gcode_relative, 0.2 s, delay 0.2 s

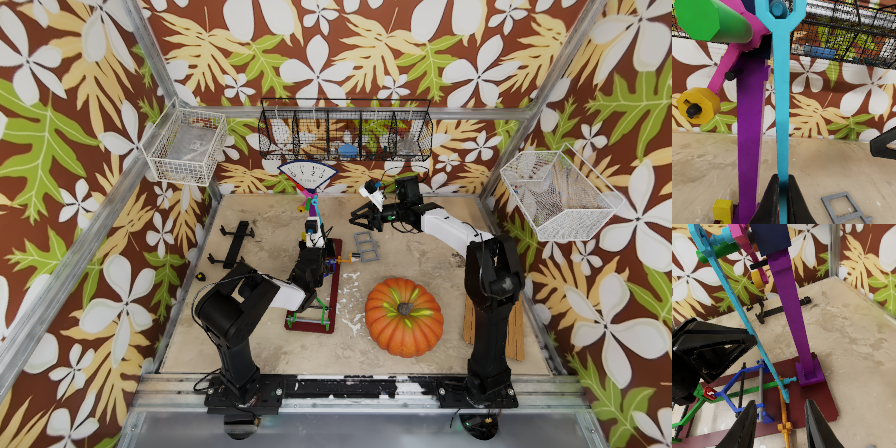R 448 8 206, 11 93 -34, 94 -20 -27, 35. L 421 113 194, 100 -9 0, -9 -99 13, 6. Camera -118 66 881, 63 0 -78, 0 -100 0

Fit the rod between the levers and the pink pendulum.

T1 G91 G1 X0.0 Y0.0 Z0.0 A0.0 B0.0 C0.0 S35.4
T2 G91 G1 X0.0 Y0.0 Z0.0 A0.2 B0.0 C0.0 S0.0
